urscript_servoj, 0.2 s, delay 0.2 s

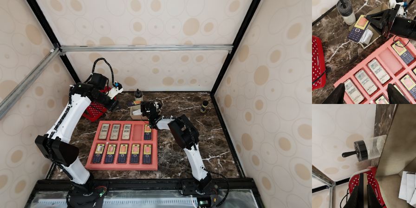R joints 36 128 78 35 9 101, 517 35 120, 87 43 -24, -29 3 -96, 14. L joints -14 100 110 -74 12 22, 379 172 271, 38 -30 -87, -64 -77 -1, 64. Camera -129 -55 885, 64 -1 -77, -1 -100 0
servoj([0.6323, 2.2330, 1.3675, 0.6177, 0.1616, 1.7615]) # right
rq_move(216) # right
servoj([-0.2428, 1.7423, 1.9260, -1.2896, 0.2028, 0.3855]) # left
rq_move(82) # left

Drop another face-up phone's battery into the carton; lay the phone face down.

servoj([0.6658, 2.1687, 1.3138, 0.6356, 0.1808, 1.6938]) # right
rq_move(255) # right
rq_move(81) # left
